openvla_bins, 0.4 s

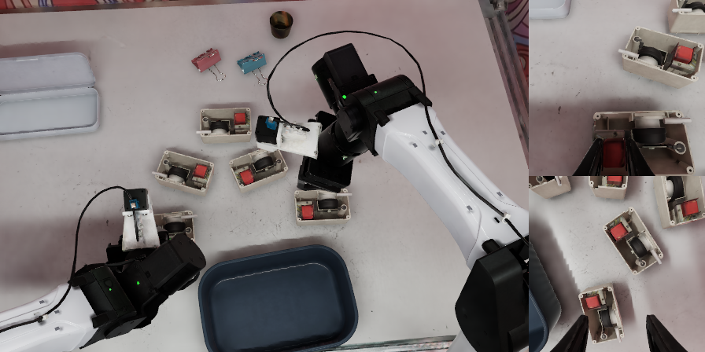R 69 -14 815, -35 30 89, 18 -91 37, 52. L -185 94 842, -11 -39 92, 99 -8 8, 20. Camera 878, 2 -38 -93

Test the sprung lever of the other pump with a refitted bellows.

128 128 128 128 128 128 145 123 143 141 115 125 131 37
